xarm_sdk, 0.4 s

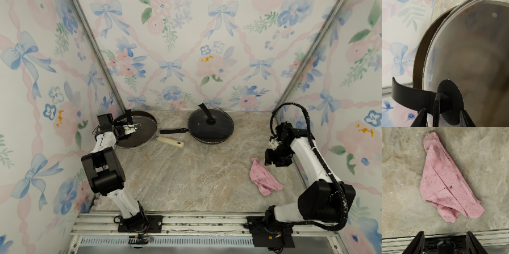R 241 -334 154, 0 0 -100, -12 -99 1, 49. L 472 440 143, 75 -17 -64, -66 -22 -72, 38. Camera -118 78 882, 63 -1 -77, 1 -100 1
right.set_servo_cartesian([240.8, -333.9, 154.4, 179.7, 0.2, -7.1])
right.set_gripper_position(453)
left.set_servo_cartesian([471.7, 439.7, 143.2, -131.9, -16.1, -89.0])
left.set_gripper_position(352)

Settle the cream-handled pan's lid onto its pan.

right.set_gripper_position(461)
left.set_servo_cartesian([478.0, 437.0, 148.7, -131.0, -15.2, -90.1])
left.set_gripper_position(347)
